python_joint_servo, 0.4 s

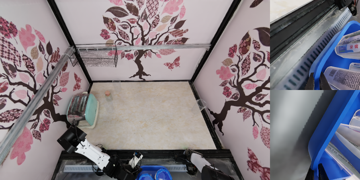R joints 159 117 83 -73 26 39, -263 -123 59, 40 31 -86, 73 47 50, 8. L joints -121 68 21 -6 -26 -75, -74 39 53, 10 -69 -72, -64 -60 48, 9. Camera -124 50 910, 63 2 -77, 0 -100 -2
right.servo_j([2.772, 2.042, 1.443, -1.268, 0.458, 0.683])
right.gripper.move(0.008)
left.servo_j([-2.111, 1.179, 0.361, -0.105, -0.453, -1.307])
left.gripper.move(0.009)

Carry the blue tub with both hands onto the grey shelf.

right.servo_j([2.786, 2.045, 1.488, -1.390, 0.432, 0.717])
right.gripper.move(0.029)
left.servo_j([-2.158, 1.085, 0.379, -0.315, -0.494, -1.372])
left.gripper.move(0.038)
